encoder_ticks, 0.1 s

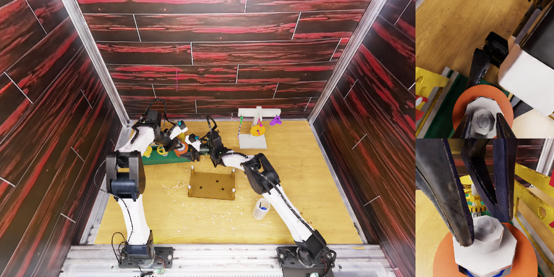R joints 37 159 119 26 -49 -11, 466 196 66, 7 99 -16, 100 -7 1, 60. L joints -1 116 93 -45 33 52, 463 208 123, 30 -54 -78, -86 -51 2, 23. Camera -124 62 885, 63 0 -77, 0 -100 -1
2464,3862,3407,2345,1492,1927,60,2037,3371,3110,1531,2423,2635,23

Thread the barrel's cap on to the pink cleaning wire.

2464,3863,3403,2337,1499,1927,19,2037,3362,3112,1533,2430,2638,0
